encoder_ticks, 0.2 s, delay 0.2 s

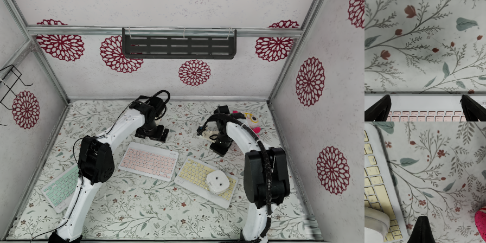R joints 9 109 85 -59 0 -45, 384 -237 79, 15 2 -99, 81 -57 11, 0. L joints -29 145 135 -70 -2 -15, 465 55 51, 17 -6 -98, -24 -97 2, 93. Camera -112 -71 881, 63 -1 -77, 0 -100 1
2156,3293,3014,1371,2044,1532,0,1722,3695,3580,1250,2025,1877,93

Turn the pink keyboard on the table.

2156,3293,3014,1371,2044,1532,0,1723,3715,3582,1255,2013,1886,93
